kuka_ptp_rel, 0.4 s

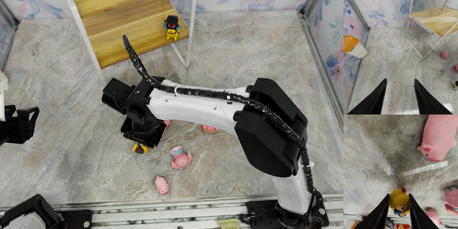R joints 58 120 93 -54 -5 82, 213 71 39, -1 16 -99, -38 -91 -14, 36. L joints 28 41 34 -33 29 22, 252 345 173, 81 -12 -58, -15 -99 0, 59. Camera -41 -4 701, 45 -2 -89, -5 -100 0

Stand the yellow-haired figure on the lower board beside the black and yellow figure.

R: PTP_REL {A1 0.04, A2 -0.06, A3 0.03, A4 -0.16, A5 0.09, A6 0.23}
R: GRIP(32.8)
L: PTP_REL {A1 0.00, A2 0.00, A3 0.00, A4 0.10, A5 0.00, A6 0.00}
L: GRIP(59.7)
